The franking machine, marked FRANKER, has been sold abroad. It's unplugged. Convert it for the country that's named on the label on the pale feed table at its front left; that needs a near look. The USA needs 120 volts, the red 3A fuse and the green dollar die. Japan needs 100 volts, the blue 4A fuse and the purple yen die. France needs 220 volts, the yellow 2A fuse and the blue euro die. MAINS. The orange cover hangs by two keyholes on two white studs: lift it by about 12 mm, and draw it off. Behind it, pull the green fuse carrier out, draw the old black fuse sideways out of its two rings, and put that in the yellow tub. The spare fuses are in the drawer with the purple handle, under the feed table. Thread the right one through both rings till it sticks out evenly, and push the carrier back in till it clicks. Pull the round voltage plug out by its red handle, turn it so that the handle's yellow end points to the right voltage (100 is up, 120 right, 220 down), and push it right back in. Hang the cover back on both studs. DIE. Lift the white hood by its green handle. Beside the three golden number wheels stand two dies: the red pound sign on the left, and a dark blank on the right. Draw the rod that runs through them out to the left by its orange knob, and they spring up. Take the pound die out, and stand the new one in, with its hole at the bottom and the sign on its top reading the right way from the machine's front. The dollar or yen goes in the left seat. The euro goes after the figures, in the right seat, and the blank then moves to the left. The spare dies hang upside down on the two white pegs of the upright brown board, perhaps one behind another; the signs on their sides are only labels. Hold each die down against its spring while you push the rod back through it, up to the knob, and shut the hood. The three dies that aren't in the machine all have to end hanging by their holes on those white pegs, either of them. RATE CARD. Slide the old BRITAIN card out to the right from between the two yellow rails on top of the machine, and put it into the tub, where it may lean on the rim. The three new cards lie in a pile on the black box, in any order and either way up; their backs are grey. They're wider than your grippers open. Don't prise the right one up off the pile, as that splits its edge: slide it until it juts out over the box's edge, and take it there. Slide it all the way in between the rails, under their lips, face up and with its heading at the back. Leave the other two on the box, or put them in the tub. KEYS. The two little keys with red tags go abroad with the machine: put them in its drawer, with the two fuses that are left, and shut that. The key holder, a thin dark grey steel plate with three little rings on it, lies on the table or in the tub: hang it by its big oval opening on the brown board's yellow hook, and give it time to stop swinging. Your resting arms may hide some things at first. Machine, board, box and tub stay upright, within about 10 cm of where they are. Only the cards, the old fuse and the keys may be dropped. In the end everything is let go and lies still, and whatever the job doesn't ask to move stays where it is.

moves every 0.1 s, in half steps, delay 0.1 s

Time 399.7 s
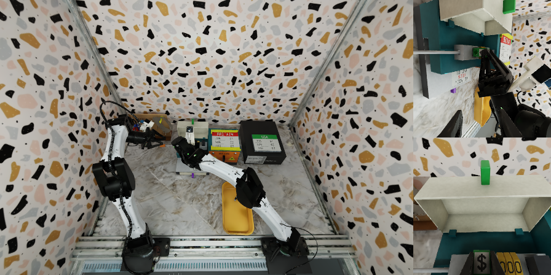C551 R480688397499543590600505499018 L448670380583551524551414509041

R498514499
R498514499
R498512499
R500512500
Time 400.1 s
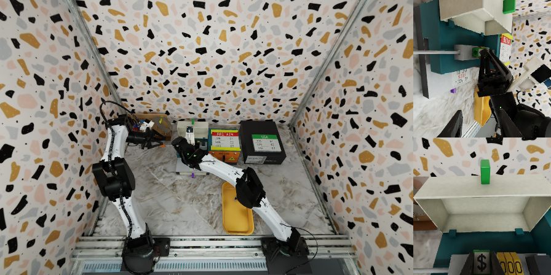C551 R480688397499543591600505499018 L448670380583551524551414509041

R500512500
R500512500
R500512500
R500510500
R500510500
R500510500
R500508500
R501506498
R501506498
